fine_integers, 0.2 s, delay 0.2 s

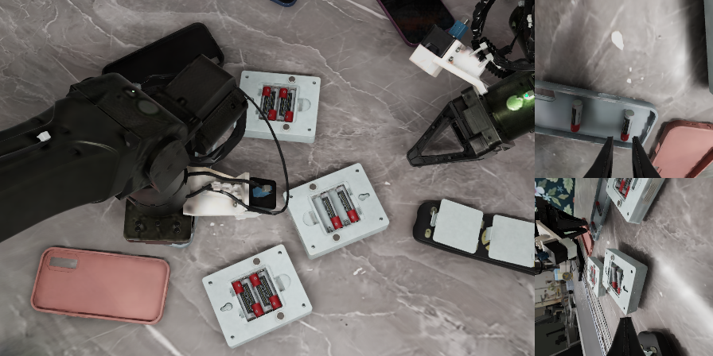R 282 -132 72, -27 80 -53, 33 -44 -83, 0. L 228 147 45, 7 8 -99, -100 1 -7, 20. Camera 11 13 723, 35 3 -94, 1 -100 -3
28195,-13203,7180,-20672,-5246,880,0,22756,14675,4467,-21384,21506,140,1988

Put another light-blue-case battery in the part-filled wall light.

28201,-13186,7188,-20669,-5243,883,0,22784,14442,3166,-20219,23226,23,2032
